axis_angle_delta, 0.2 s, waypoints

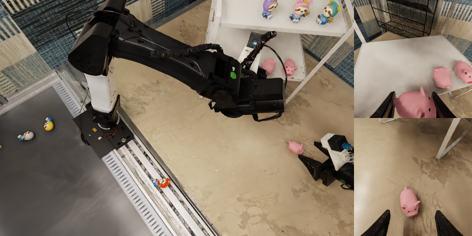R 411 -178 48, 10 85 -52, 99 -7 7, 63. L 364 99 208, 82 42 -39, 48 -88 7, 46. Camera -22 -80 700, 27 33 -91, 78 -63 0

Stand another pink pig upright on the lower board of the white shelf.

right position: 0.0 1.7 -1.1; rotation: 0.01 0.55 0.84 2.4; gripper: 6.5
left position: 1.2 0.5 -0.8; rotation: 0.46 0.35 0.82 2.2; gripper: 4.2
